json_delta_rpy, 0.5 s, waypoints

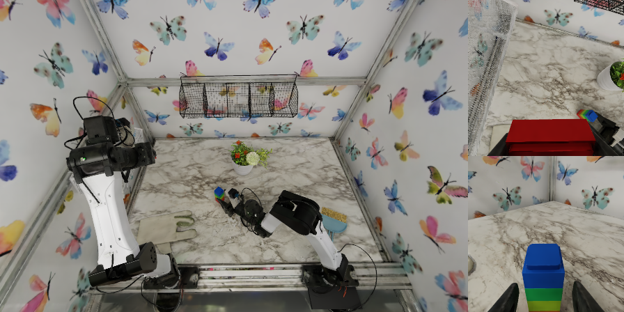R 316 113 69, 65 76 -9, 76 -65 0, 53. L 292 359 397, 66 -2 -75, 17 -97 17, 63. Camera -117 65 897, 63 -1 -78, -1 -100 0

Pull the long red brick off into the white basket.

{"right": {"position": {"x": 0.9, "y": 1.5, "z": -7.2}, "rotation": {"roll": -0.2, "pitch": 0.0, "yaw": 0.5}, "grip": 0.59}, "left": {"position": {"x": -21.4, "y": 100.6, "z": 33.1}, "rotation": {"roll": 25.8, "pitch": 0.3, "yaw": -9.9}, "grip": 0.24}}
